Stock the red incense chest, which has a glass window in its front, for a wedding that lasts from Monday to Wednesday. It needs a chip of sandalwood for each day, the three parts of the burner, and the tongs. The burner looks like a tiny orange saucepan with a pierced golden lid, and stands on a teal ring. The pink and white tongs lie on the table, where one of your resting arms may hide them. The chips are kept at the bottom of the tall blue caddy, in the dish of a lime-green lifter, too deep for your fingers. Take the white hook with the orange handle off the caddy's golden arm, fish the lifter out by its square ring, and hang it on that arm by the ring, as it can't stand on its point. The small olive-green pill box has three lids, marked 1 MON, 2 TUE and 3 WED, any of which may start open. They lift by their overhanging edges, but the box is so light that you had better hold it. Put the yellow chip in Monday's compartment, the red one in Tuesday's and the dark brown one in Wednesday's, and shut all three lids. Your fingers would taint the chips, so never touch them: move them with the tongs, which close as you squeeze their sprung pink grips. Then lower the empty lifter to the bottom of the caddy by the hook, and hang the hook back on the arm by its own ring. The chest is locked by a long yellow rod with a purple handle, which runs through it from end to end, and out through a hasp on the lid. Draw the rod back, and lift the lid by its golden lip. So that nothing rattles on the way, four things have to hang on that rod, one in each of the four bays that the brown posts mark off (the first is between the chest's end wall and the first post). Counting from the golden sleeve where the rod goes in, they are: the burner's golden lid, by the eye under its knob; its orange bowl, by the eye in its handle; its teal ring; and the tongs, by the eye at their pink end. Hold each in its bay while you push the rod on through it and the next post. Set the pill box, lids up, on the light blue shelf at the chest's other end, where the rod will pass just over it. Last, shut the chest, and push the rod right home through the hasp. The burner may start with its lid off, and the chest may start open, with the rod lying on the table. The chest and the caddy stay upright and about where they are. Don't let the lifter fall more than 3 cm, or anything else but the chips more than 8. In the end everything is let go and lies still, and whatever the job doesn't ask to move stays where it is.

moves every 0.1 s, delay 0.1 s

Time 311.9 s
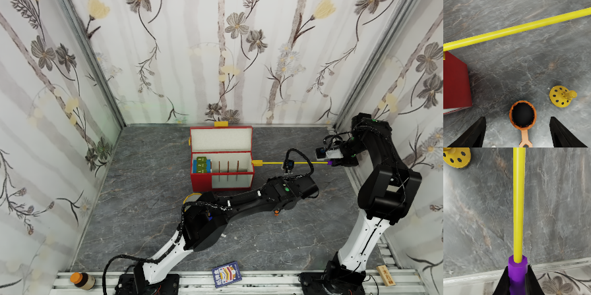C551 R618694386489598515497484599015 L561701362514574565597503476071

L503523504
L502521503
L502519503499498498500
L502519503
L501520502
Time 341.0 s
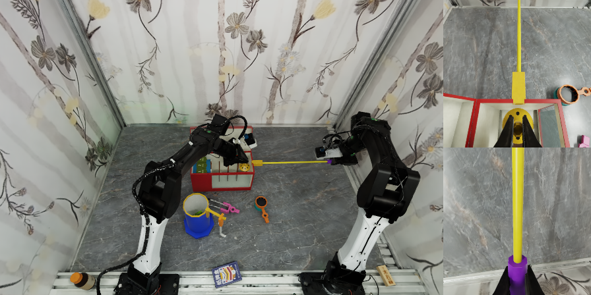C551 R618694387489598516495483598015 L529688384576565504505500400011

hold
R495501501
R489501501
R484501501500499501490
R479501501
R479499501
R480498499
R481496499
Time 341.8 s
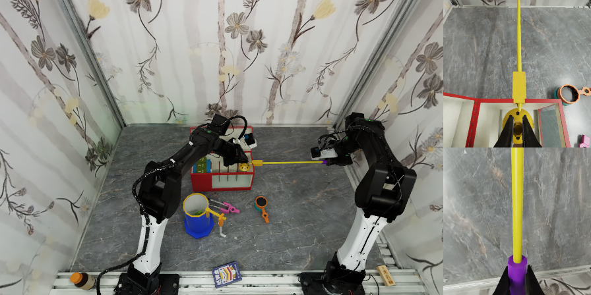C551 R613696388487598515495484599015 L529688384576565504505500400011

R482494499
R482492498
R480491498
R479491498
R481492498
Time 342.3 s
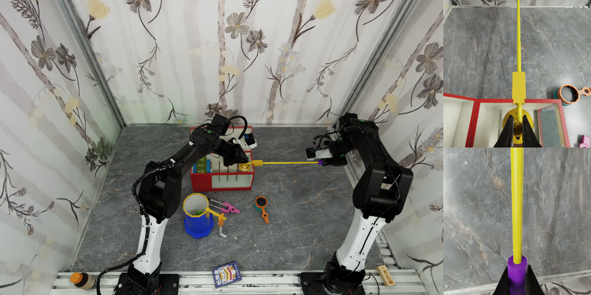C551 R609697388489598514495485599015 L529688384576565504505500400011

R482492497
R481493497
R479494497
R478494497
R482494498
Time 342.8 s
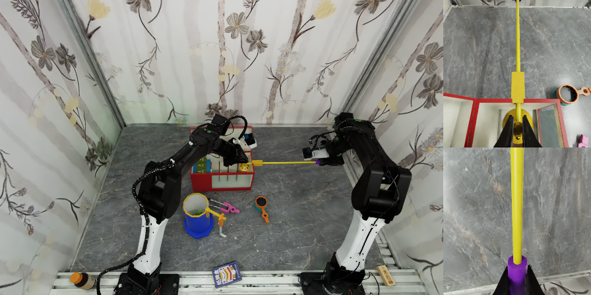C551 R606697388490598515495485599015 L529688384576565504505500400011

R487493497
R489492497
R490492497
R490492497
R490492497
R491492497
R493493498
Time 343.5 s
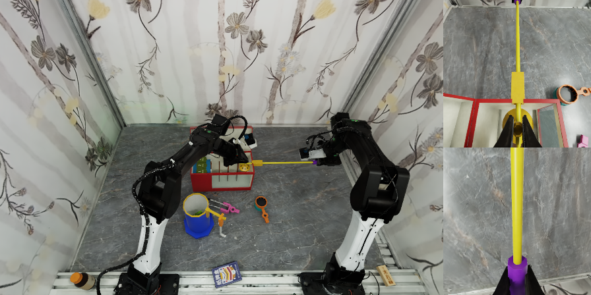C551 R604697388490598515495485599015 L529688384576565504505500400011

R495495498501499503490
R497495499501499503490
R497496499501499503490
R497496499500499503490
R497497499500499503490
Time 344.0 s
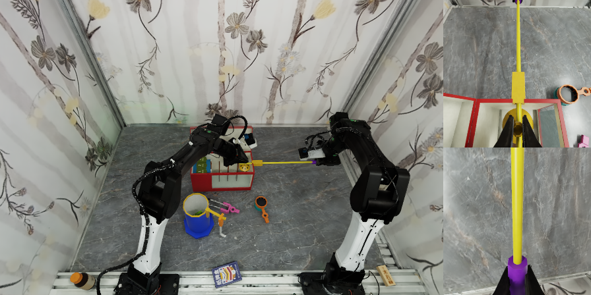C551 R603696388491598515495484599015 L529688384576565504505500400011

R497497499500499503490
R497497499500499503490
R497497499500499503490
R497497500
R497497500
R497497500
R497498500
R498498500
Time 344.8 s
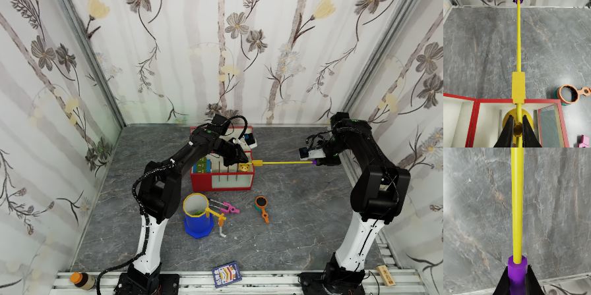C551 R603696387489598515495484599015 L529688384576565504505500400011

R498499500
hold
hold
hold
L499501500499500500521
L499501500499500500521
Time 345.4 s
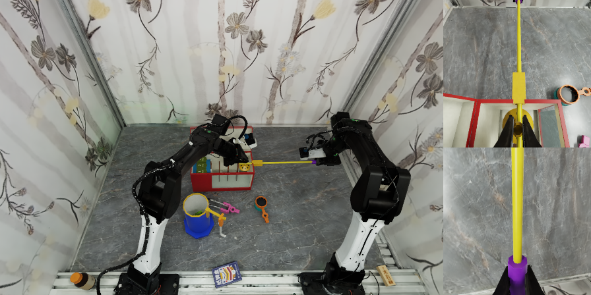C551 R603695387488598515495484599015 L529688384576565504505500400012

L499501500499500500517
L499502499
L499503499
L500502499
L500502499
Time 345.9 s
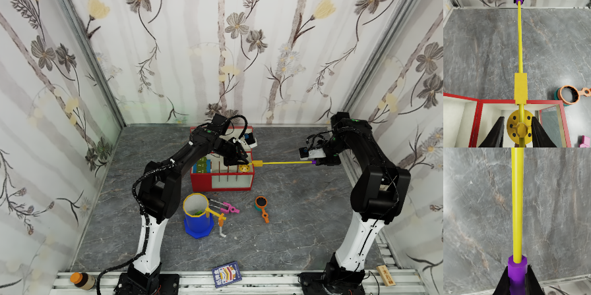C551 R602695387488598515494484599015 L529688384576565504505501400031

L500501498
hold
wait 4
L500488499
L499477499
L500468488504503500500
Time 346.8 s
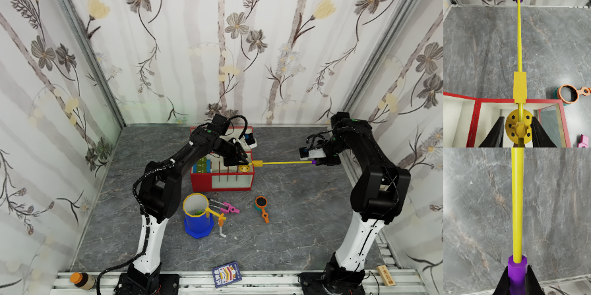C551 R602695387488598515494484599015 L529687384576565504505500400031

L501468475506506501500
L500476460509510504500
L501474450513512504500
L501477452515512504500
L501487455516512506506
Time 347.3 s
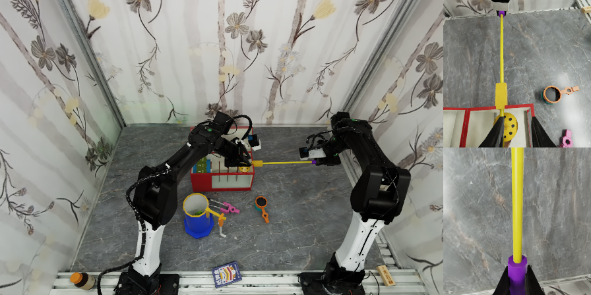C551 R602695387487598515494484599015 L531679374575566501496506400031

L503498459517513508506
L502504469515510508500
L505512473515510510509
L506518476516510511509
L505516482514508510505
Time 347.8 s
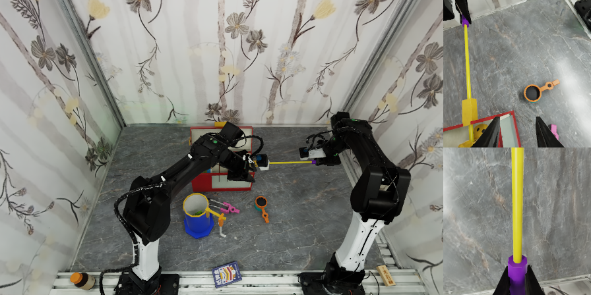C551 R602695387487598515494484599015 L534679358569573498479518404043

L506518483515510511500
L506517487517511512500
L506521487517513515500
L506525486517514517500
L504528488516514519500
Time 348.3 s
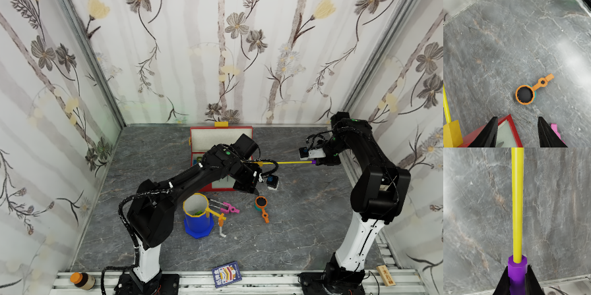C551 R602695387487598515494484598015 L539686350558581500461528412045

L503528492515514520500
L503524495516514520500
L503520496516514520500
L501520495516514520500
L500520495516515521500
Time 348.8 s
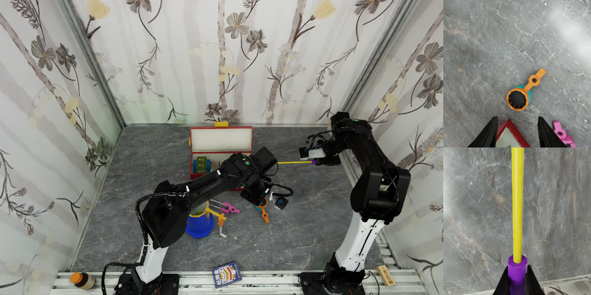C551 R602695387487598515494484598015 L543695345540591504439530427045

L499521495515515521500
L499520495515515521500
L498520495516514521500
L498519495516514522500
L498519495516515522500
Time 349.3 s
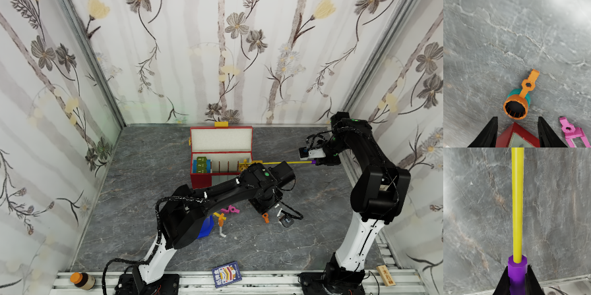C551 R602695387487598515494484598015 L547702340522597512420525446045

L499518496516515521500
L494513499512510517500
L493511501511509516500
L494509502511508515500
L496510501511509514500
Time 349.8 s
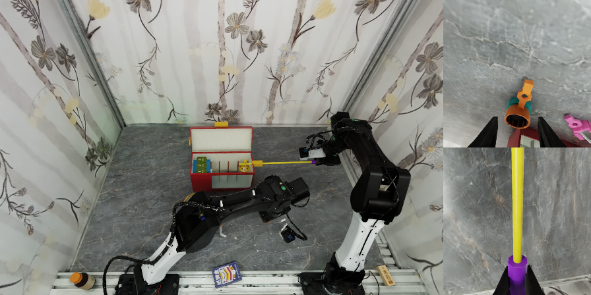C551 R602695387487598515494484598015 L550707337508597522409516462045

L495509499509507512500
L493508499508506512500
L494506501508506511500
L495507501509506512500
L496508499509507512500
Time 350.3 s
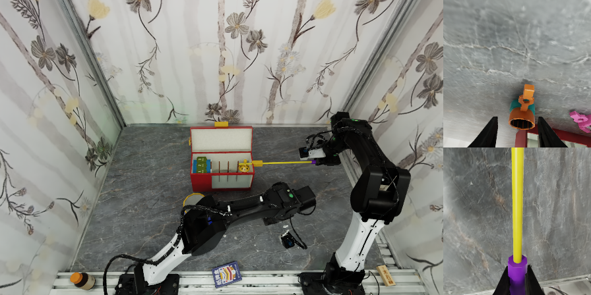C551 R602695387487598515494484598015 L551710336501596529405510471045

L495508499508507512500
L493505501507505510500
L492502503505503508500
L491501504505501506500
L492501504504501506500
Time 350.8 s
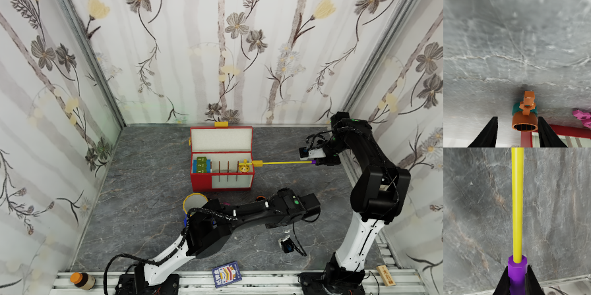C551 R602695387487598515494484598015 L552712335497594533403505477045

L492502503504501506500
L492502503504501506500
L493502502503501505500
L496501501502500503500
L498501500
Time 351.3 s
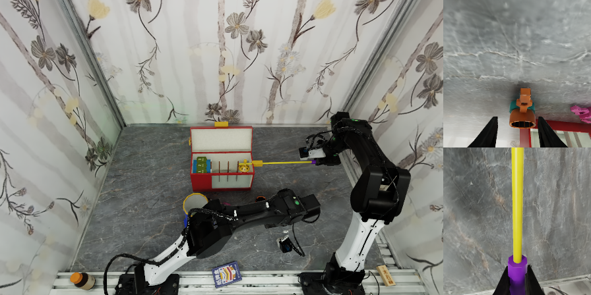C551 R602695387487598515494484598015 L551712335494593536403502478045

hold
hold
hold
hold
L498507498500501500490
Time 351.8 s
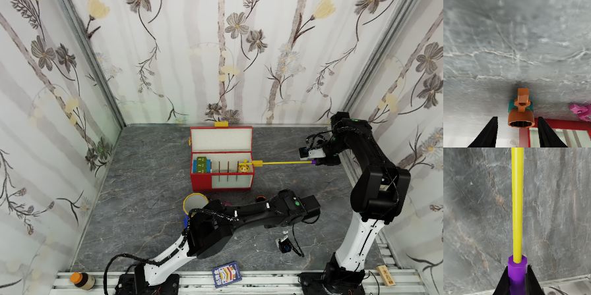C551 R602695387487598515494484598015 L550712336492593537402501478045

L497513497500501501490
L496514497500501501495
L498513498
L499512499
L499511499
